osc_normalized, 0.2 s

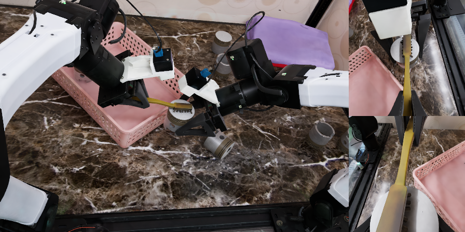R 191 16 146, -4 83 -56, 100 4 0, 55. L 192 100 203, 1 -69 -72, -99 10 -10, 10. Camera -251 195 703, 61 -23 -76, -13 -97 19

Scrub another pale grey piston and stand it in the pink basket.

[-0.006, -0.001, -0.004, 0.004, 0.000, 0.017, 0.68, -0.011, -0.102, 0.020, 0.081, 0.047, -0.013, 1.00]
